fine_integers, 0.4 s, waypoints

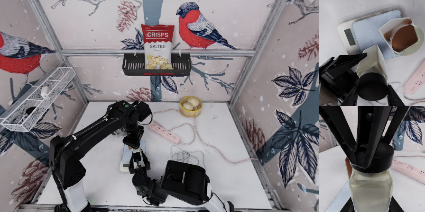R 263 89 91, 96 26 -4, 26 -97 1, 43. L 275 90 167, 0 -1 -100, 97 -25 0, 41. Camera -88 -37 802, 70 2 -71, 2 -100 -1
26294,8920,9070,-21319,-2934,-20413,4275,27519,9001,16712,24719,19200,-141,4134

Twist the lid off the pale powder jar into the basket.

26240,8980,7488,-21547,-3089,-20291,0,27445,9414,18432,24827,19401,-60,0
